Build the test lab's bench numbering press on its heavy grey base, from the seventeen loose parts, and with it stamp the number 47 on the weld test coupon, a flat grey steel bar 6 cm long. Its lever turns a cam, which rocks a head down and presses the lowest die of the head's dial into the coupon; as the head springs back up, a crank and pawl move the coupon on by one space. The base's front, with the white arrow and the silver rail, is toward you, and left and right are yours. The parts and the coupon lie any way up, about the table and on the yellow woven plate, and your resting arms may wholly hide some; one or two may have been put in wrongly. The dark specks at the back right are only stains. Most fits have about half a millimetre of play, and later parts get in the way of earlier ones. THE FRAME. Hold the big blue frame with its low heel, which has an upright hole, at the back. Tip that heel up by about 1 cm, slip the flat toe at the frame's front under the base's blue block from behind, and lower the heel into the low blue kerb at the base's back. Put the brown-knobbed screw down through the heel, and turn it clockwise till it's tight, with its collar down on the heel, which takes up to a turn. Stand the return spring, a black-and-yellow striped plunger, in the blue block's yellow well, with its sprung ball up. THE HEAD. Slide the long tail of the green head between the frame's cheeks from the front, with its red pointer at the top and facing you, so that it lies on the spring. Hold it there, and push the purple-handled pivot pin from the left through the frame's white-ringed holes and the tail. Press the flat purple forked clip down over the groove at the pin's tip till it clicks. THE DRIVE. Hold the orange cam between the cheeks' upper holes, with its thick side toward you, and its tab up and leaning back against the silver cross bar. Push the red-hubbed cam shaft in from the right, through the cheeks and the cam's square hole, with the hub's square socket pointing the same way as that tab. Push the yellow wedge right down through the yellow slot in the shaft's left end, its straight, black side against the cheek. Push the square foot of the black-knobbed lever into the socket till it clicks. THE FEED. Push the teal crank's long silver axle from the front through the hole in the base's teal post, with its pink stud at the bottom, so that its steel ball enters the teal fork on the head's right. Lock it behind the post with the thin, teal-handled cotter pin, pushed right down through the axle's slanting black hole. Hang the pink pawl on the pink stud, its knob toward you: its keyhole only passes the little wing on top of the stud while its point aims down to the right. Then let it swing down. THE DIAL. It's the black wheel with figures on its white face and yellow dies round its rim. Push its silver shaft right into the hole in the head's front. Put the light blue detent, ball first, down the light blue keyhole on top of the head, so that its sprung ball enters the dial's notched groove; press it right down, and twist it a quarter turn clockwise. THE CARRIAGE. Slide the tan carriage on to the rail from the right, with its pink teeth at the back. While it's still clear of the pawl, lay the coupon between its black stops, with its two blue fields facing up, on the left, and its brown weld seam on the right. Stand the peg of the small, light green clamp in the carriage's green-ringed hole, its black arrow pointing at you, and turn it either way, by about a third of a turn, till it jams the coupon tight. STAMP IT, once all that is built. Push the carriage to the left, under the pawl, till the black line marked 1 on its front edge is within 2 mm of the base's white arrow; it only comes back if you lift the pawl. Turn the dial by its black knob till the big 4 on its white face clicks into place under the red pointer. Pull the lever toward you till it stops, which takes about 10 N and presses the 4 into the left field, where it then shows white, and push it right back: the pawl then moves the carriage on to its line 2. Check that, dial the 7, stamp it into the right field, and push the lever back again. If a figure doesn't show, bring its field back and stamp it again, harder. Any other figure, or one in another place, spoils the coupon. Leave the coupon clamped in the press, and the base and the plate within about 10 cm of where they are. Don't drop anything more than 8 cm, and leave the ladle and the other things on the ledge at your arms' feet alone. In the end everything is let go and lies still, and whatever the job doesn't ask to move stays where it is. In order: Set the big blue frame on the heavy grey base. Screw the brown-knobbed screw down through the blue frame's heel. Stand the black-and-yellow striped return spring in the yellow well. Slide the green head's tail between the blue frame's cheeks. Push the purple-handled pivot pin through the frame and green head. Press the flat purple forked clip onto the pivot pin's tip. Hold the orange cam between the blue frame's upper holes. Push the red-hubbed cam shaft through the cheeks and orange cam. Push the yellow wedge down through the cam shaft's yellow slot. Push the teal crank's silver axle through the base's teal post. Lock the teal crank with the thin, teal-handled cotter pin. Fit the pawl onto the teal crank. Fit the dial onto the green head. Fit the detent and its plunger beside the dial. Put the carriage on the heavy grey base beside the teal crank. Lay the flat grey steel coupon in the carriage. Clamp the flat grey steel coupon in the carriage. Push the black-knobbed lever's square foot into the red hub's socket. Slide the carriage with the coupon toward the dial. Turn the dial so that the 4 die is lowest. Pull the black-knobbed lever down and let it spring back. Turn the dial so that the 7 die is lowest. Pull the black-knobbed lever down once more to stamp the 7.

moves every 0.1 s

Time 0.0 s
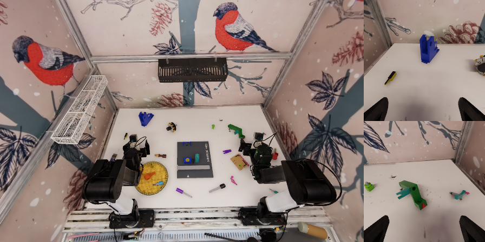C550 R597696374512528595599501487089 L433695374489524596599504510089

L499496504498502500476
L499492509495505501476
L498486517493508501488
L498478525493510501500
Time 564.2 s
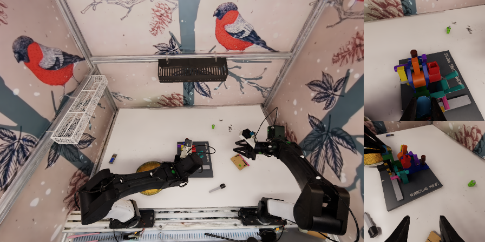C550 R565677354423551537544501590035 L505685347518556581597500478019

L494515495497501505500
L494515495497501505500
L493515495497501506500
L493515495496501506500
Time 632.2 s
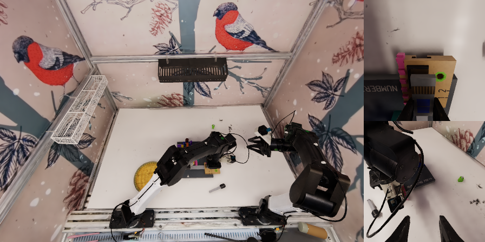C550 R580671354421550536542501591035 L536711341498600498501498400024

L501507505501501505490
L502506506502501504490
L501505504502501503490
L499505503502501503490
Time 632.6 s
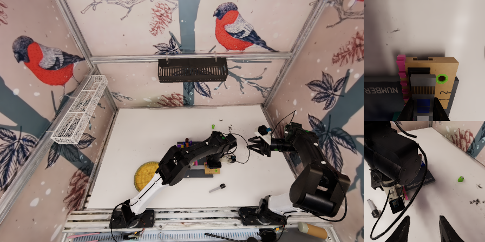C550 R580671354421550536542501591035 L536712342496600497501497400024

L500505503502501503490
L500505503502501503490
L500505503502501503490
L501503501
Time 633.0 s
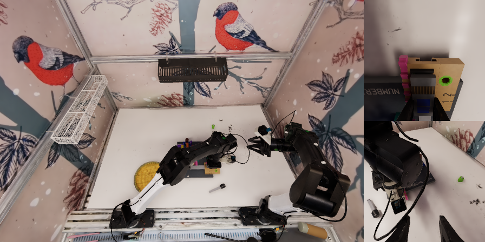C550 R580671354421550536542501591035 L536713342494600499501499400024

hold
hold
hold
hold
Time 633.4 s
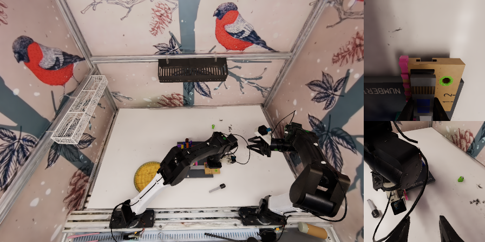C550 R580671354421550536542501591035 L536713343493600500500500400024

hold
L499501497498500500490
L498502494
L498503495
L497504495
L497504495
L497504495
L497504495
L497504495
L498504495
L497504495
L497504495
L497504495
L498501497
L498498498499500502490
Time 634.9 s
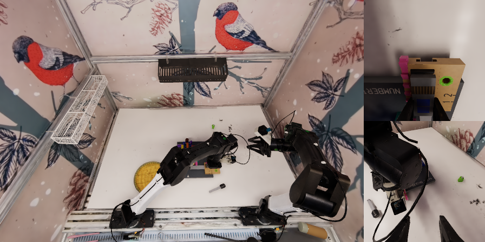C550 R580671354421550536542501591035 L536713343493600500500500400024

L498498496
L497498495
L497498495
L497498497
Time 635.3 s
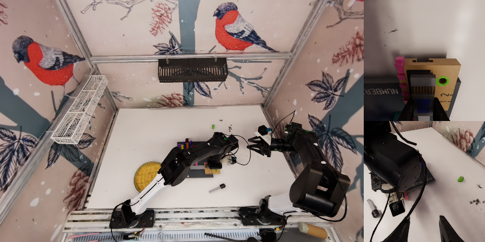C550 R580671354421550536542501591035 L536712342492600499499499400024

L496499498
L496499498
L496499498
L498497499
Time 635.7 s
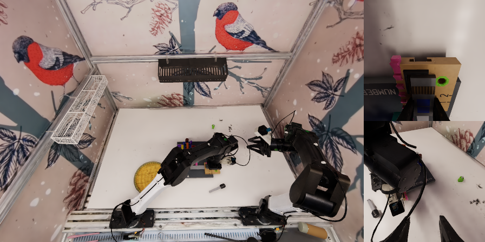C550 R580671354421550536542501591035 L536713341491600499499499400024

L499496500
L499496500
L499496500
L499496500
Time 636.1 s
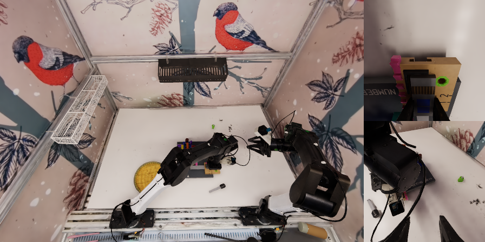C550 R580671354421550536542501591035 L536713341491600499499499400024

L499496500
L499496500
L500496500
L500496500
L500496500
L500496500
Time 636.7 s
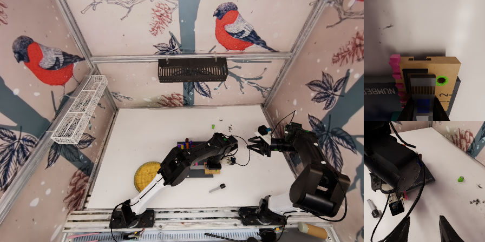C550 R580671354421550536542501591035 L535713341491600499499499400024

L500497500
L501497501
L502497501
L502497501
L502498501
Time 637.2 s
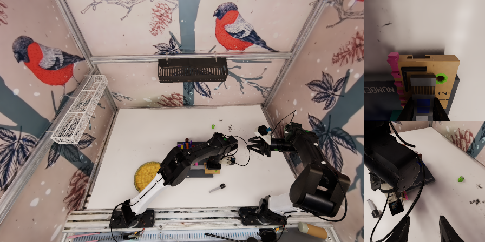C550 R580671354421550536542501591035 L535713341491600498500498400024

L502498501
L502499501
L502500501
L502501501
L502501501
L501501501
L501502501
L501503502
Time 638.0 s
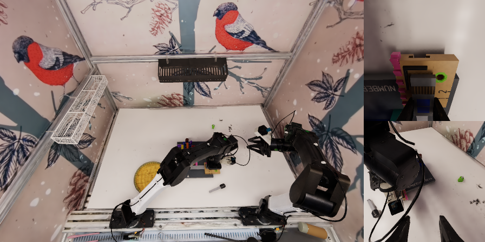C550 R580671354421550536542501591035 L535712341491600499500499400024

L502504501
L501504501
L501503500
L500503500
L500503500
L500503500
L500503500
L500503500
L500503500
L500503500
L500503500
L500503500
L500503499
L500503499
L500503500
L499503500
L499503500
L500503499
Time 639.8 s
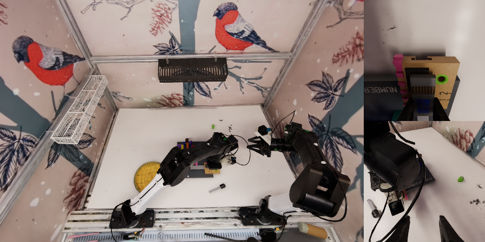C550 R580671354421550536542501591035 L536712341492600499500499400024

L500503499
L499502499
L499502500
L499502500
L499502499
L499502499
L500502499
L499502500
L499503500
L500504500
L500503500
L500503500
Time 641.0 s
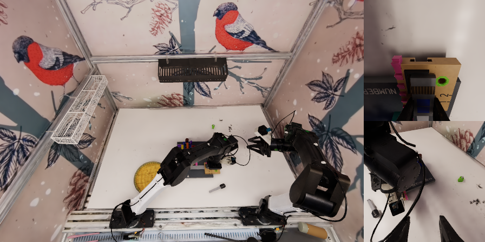C550 R580671354421550536542501591035 L536713341492600499500499400024

hold
hold
hold
hold
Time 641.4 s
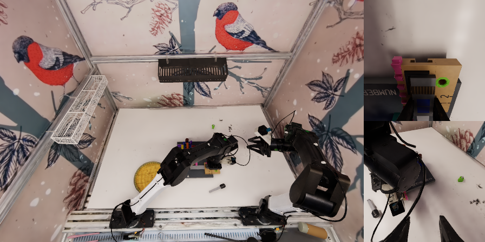C550 R580671354421550536542501591035 L536713341492600499499499400024

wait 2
L500500501
L501500502
L502500502
L501500502
L501500502
L501500502
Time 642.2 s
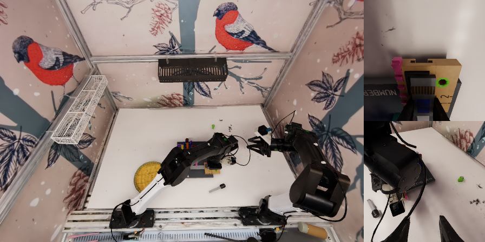C550 R580671354421550536542501591035 L536713341492600499499499400024

L501500502
L501500502
L501500502
L501500502
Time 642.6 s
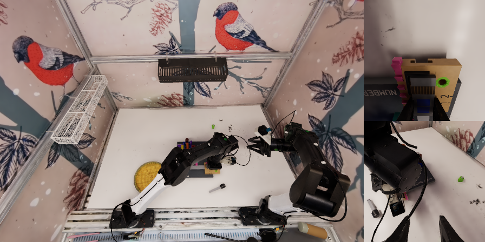C550 R580671354421550536542501591035 L536713341491600499499499400024

L501500502
L501500502
L501500502
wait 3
L502500504502500498490
L504500507503499497490
L503501507503499497490
L504501508504499495490
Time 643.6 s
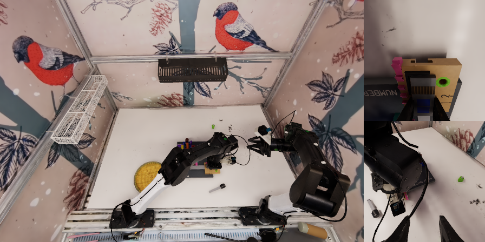C550 R580671354421550536542501591035 L536713342492600498499498400024

L504501509504499494490
L505501509505499494490
L505500509504499496490
L505500508504500496490
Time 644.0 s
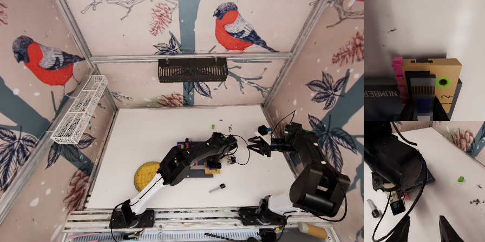C550 R580671354421550536542501591035 L536713342494600499499498400024

L505500508504500496490
L504500508504499497490
L504500508504499497490
L504500508504500497490
L505500508504500497490
R499500504498505499511 L502500504502500498490
R497501508496511499511 L500501501500500500490
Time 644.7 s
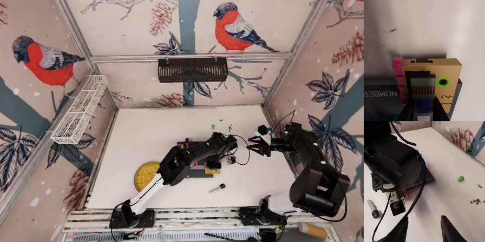C550 R579671354422550536543502590042 L536713342494600499499498400024

R495501513495515498506 L500501501500500500514
R496499518496519496500 L500501502501500500507
R497499525496521496500 L500497503501500500508
R498501530495524496500 L500494504
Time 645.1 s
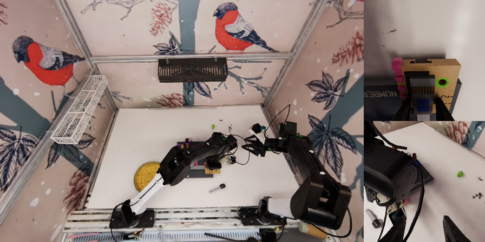C550 R575672356427554541553507585045 L536713342494600498500498400031

R498503537495526496500 L500484503501500501511
R497502541495529495500 L499475503502500500511
R498501542497528495500 L495462505504499497506
R500499542499527496500 L489452505505498494500
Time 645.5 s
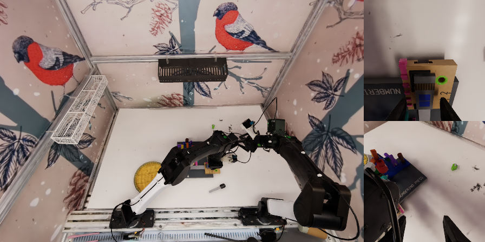C550 R570676362437562547568513573045 L538711342496600497500497400042

R502499541500526496500 L483443502504497493500
R505498533501521497500 L487444501505498492500
R504499534501520497500 L487440501505498490500
R502496537502520497500 L483444497504498491500
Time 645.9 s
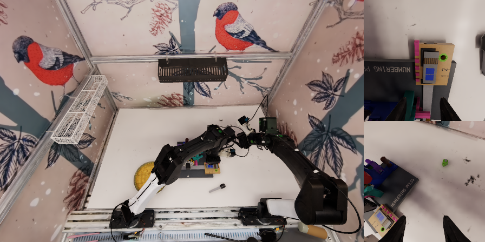C550 R568680369450569553581515557045 L534699344501600501503501400042

R497496541503521497500 L479444496503497490500
R500489537506517498500 L484453497503498491500
R501485540507518498500 L483450497503498490500
R500484543507519498500 L481450496503498489500
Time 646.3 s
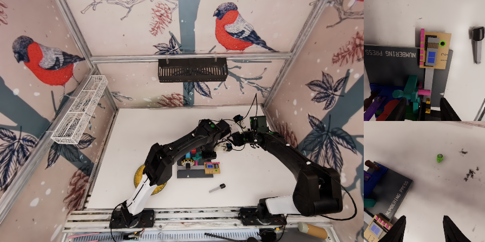C550 R566684374459574554588516545045 L528689345507600502507502400042

R496487547507520497500 L476448495503497488500
R497486538507516498500 L482454496503498489500
R499487538507517498500 L481453497504498487500
R498487541507519498500 L479456496504498487500
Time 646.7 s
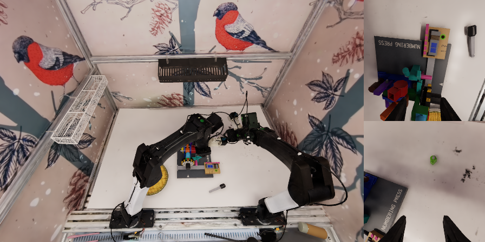C550 R563687379467577555592514535045 L523680346515599505511503401042

R494489546506520498500 L472454496504498487500
R496488538507516499500 L480458497504499488500
R499489537507517499500 L479458497505499487500
R498490538507519499500 L476462495504499487500
